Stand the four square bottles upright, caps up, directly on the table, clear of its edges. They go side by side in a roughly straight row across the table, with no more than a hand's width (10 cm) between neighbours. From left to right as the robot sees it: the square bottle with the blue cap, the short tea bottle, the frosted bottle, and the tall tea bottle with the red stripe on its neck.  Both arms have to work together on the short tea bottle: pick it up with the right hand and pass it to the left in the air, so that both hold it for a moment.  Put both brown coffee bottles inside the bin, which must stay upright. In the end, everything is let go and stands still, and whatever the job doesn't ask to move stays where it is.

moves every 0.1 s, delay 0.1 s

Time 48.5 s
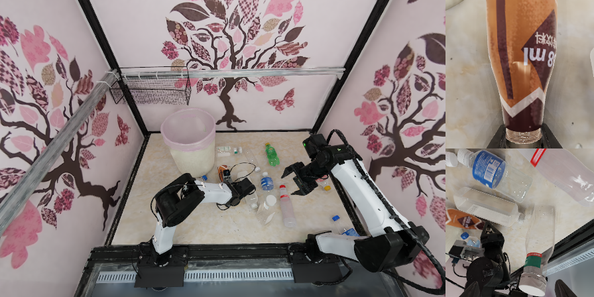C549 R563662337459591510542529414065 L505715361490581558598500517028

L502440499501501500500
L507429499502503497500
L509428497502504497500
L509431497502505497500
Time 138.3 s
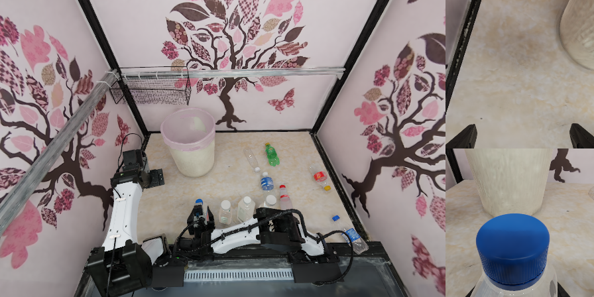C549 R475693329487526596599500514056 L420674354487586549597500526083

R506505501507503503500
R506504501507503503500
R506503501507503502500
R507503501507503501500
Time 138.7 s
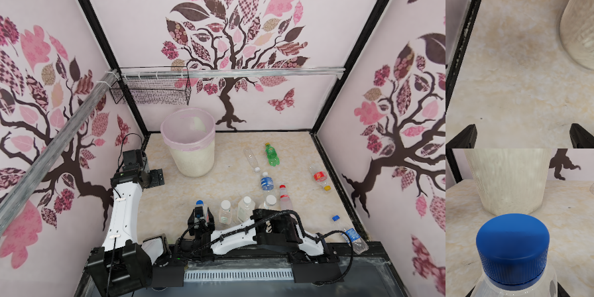C549 R475696329487525596599501513056 L420674354487586549597500526083

R507505501506503501500
R508507500505502500500
R508507500505502500500
R507507500504502499500
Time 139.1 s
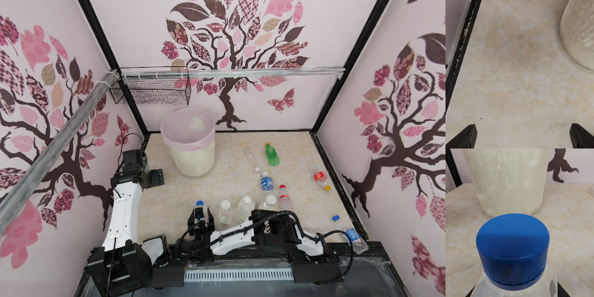C549 R475696329488522597599503512056 L420674354487586549597500526083

R507506500503501499500
R507506500503501499500
R507507500503501498500
R507507500502501498500
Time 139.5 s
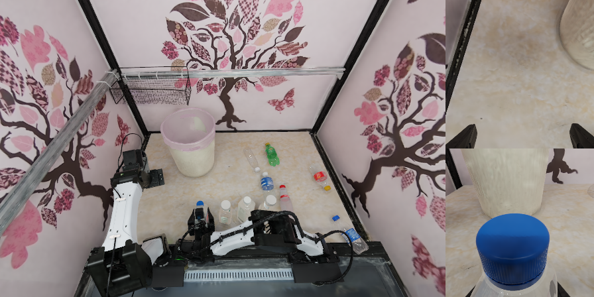C549 R475696329488521597599503512056 L420674354487586549597500526083

R506506500
R506506501
R505506501
R504506500
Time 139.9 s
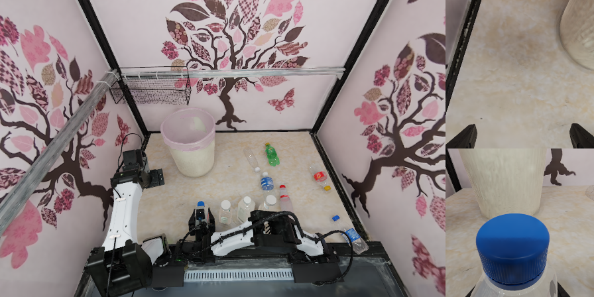C549 R476697329489519598599504511056 L420674354487586549597500526083

R502506500
R502506500
R502505500
R501505500
R501505500
R501505500
R501505500499500498529
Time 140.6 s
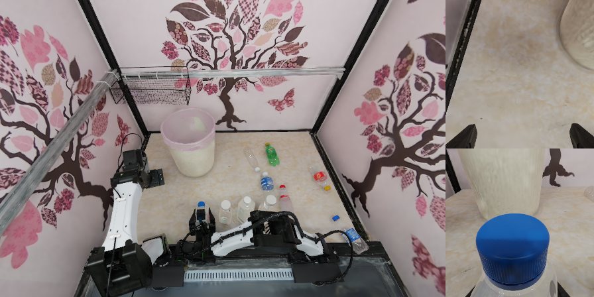C549 R476697329489518598599504510056 L420674354487586549597500526083

R501505500499499498529
R500500500500500500517
R496487500501500505500
R492481500502501508500
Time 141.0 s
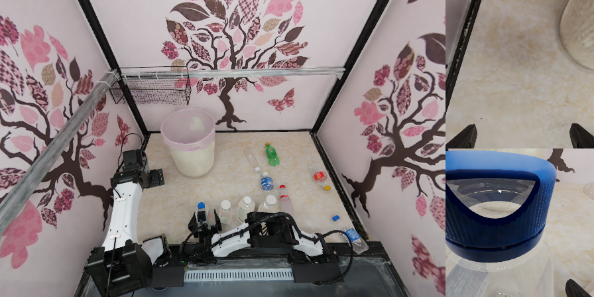C549 R478703329490522597599495512084 L420674354487586549597500526083

R493481501502501508500
R494480489501497507500
R497480476500494506500
R501476464499490504500
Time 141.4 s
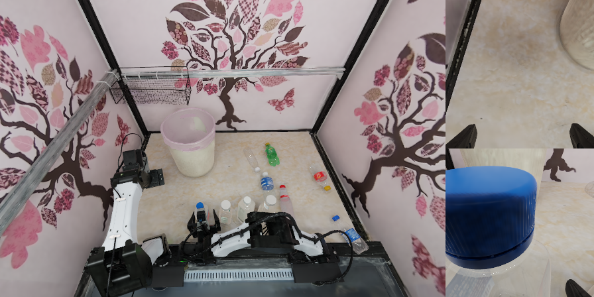C549 R477702328488521597599498512084 L420674354487586549597500526083

R503475459499489502500
R504481469499492501500
R504480479499494500500
R507480485499495498500
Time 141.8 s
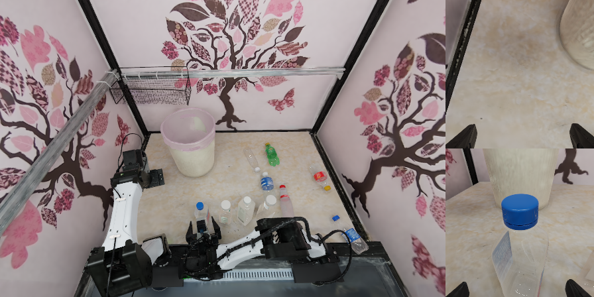C549 R476694316477521595597502523084 L420674354487586549597500526083

R507477488499496498500
R506474490499496498500
R504477491499497498500
R504480494499497498500
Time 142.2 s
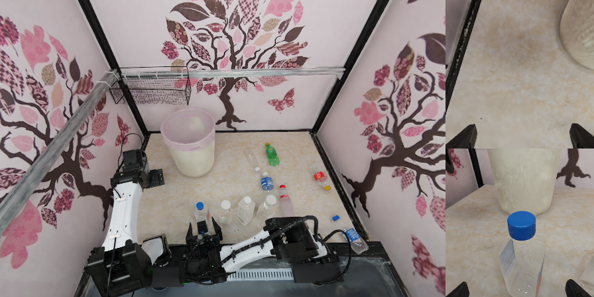C549 R477687313474521594597503526084 L420674354487586549597500526083

R503487496499498498500
R501490496
R501493496
R500494496
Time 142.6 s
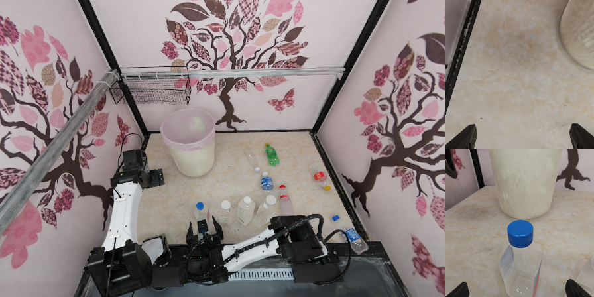C549 R478685313474522594596501526084 L420674354487586549597500526083

R500494496
R499494496
R499493497
R499494498
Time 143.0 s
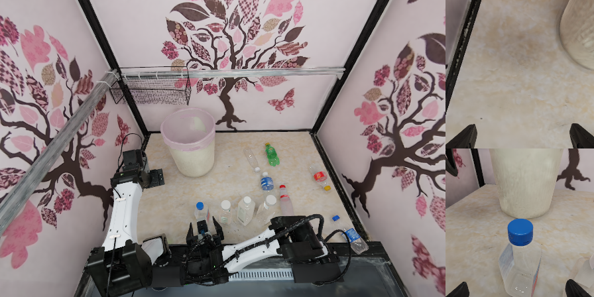C549 R478685312473522594596500527084 L420674354487586549597500526083

R500496499
hold
hold
hold
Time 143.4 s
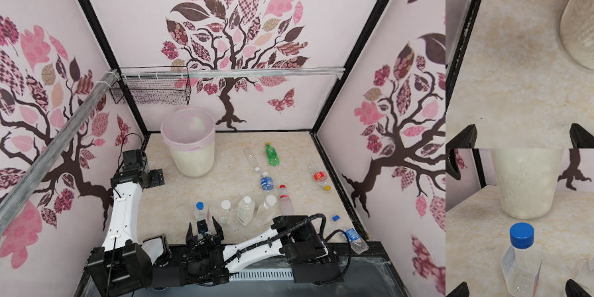C549 R478683312473523594596501528084 L420674354487586549597500526083

hold
hold
hold
hold
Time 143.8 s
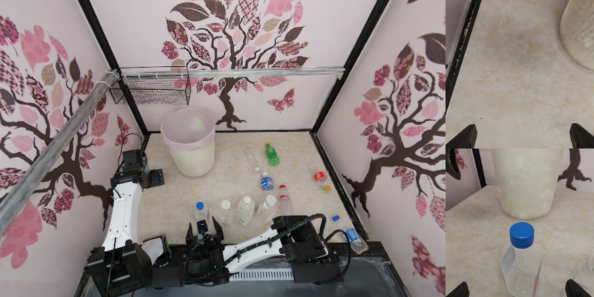C549 R478683312473523593596501528084 L420674354487586549597500526083

hold
hold
hold
hold
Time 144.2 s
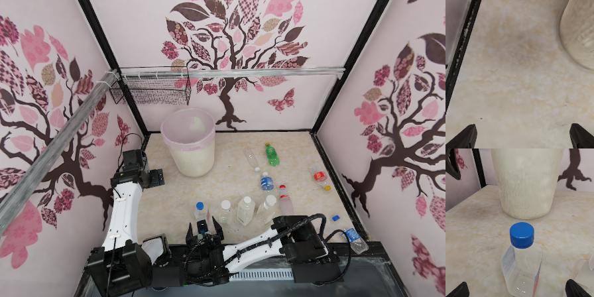C549 R478683312473523593596501528084 L420674354487586549597500526083

hold
hold
hold
hold
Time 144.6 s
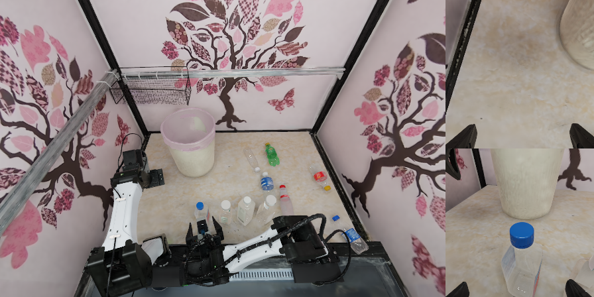C549 R478683312473523593596501528084 L420674354487586549597500526083

done
